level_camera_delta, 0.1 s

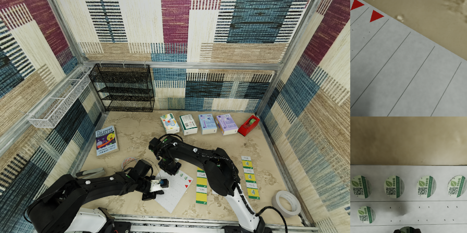R -29 796 357, 5 100 -3, 82 -6 -57, 12. L -75 818 263, 66 75 -2, -3 1 -100, 0. Camera 834, -1 72 69, 100 1 0

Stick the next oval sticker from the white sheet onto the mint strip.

R542465495503487504494 L495506497498499503500
